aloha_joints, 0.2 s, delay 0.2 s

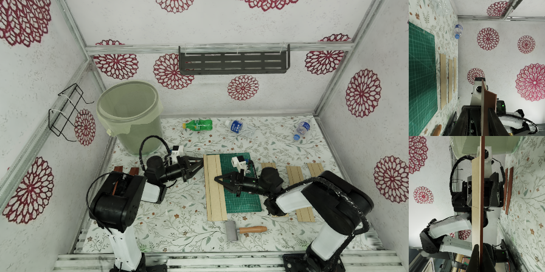R joints 32 101 27 73 -42 91, 269 3 173, 26 97 0, 0 0 -100, 2. L joints -15 110 38 70 56 -89, 354 62 165, 31 -95 0, 1 0 100, 23. Camera -104 68 878, 64 -3 -77, -7 -100 -2
[-0.260, 1.912, 0.657, 1.229, 0.985, -1.559, 0.25, 0.566, 1.761, 0.475, 1.269, -0.730, 1.582, 0.02]

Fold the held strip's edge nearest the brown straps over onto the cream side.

[-0.284, 1.914, 0.655, 1.242, 0.984, -1.557, 0.25, 0.566, 1.760, 0.475, 1.264, -0.730, 1.584, 0.00]
